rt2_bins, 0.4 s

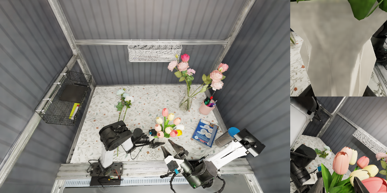R 55 -44 295, 81 58 10, 42 -68 60, 44. L 160 -56 92, 6 -99 -12, -100 -6 -1, 61. Camera -122 65 891, 63 -2 -78, -3 -100 0

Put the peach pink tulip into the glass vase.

0 153 141 129 129 130 128 132 128 128 128 128 129 128 133
